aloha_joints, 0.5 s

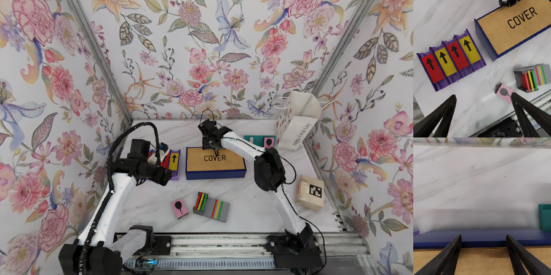R joints 40 138 123 -49 19 33, 473 16 89, 52 1 -85, 3 -100 1, 75. L joints -5 62 57 -58 11 20, 249 252 191, 43 -22 -88, -45 -89 0, 94. Camera -135 57 881, 64 0 -77, -1 -100 0
[-0.081, 1.089, 1.002, -1.017, 0.189, 0.349, 1.00, 0.699, 2.413, 2.140, -0.849, 0.338, 0.576, 0.80]

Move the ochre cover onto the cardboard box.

[-0.081, 1.089, 1.002, -1.017, 0.188, 0.349, 1.00, 0.738, 2.291, 1.895, -0.744, 0.346, 0.606, 0.81]
